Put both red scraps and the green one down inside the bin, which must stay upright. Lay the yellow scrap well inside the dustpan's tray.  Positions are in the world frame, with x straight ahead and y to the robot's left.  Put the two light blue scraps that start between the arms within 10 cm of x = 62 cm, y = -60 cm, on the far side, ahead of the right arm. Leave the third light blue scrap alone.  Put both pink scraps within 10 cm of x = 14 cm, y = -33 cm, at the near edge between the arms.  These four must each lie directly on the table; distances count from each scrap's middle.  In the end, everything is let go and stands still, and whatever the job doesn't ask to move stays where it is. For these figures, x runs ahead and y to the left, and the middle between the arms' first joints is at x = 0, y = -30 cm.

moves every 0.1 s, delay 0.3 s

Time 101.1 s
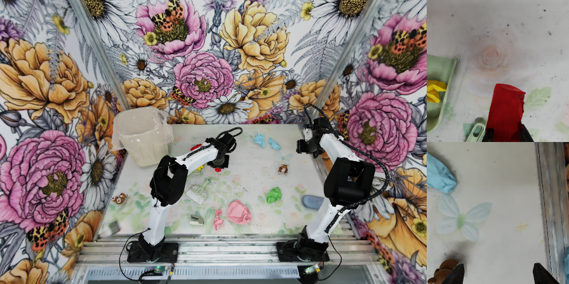C550 R621687394511591540599493488063 L509698380504595531599501485021

L499506499
L499506499
L499506500
L499506500
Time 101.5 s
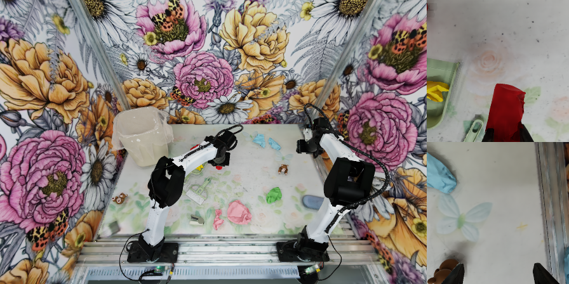C550 R621687394511591540599493488063 L510695381505594533599500485021

L499505500
L499505500
L499505500
L499505500
L489494502500499501490
L479483504501497501490
L463466508503495502490
L450449511506494502490
L442433514509493501490
L458443511509496500490
L460445510508497501490
L457448509507497502490
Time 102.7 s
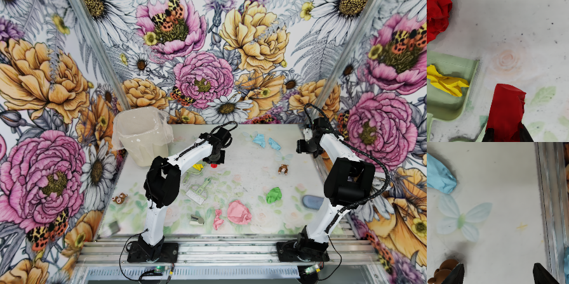C550 R621687394511591540599493488063 L499688383501594534600502491021

L448444510507496502490
L439436512509494502490
L437432512511494501490
L439434511511495502490
